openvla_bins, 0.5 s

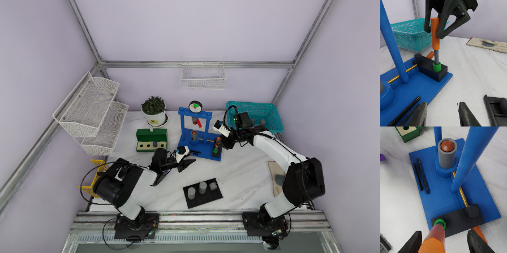R 163 76 854, -55 23 80, 51 -67 54, 53. L 10 165 830, 91 -17 37, 37 72 -59, 36. Camera 869, 0 -63 -77

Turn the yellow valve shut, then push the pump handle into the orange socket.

128 128 128 127 107 105 149 128 128 128 128 128 128 100
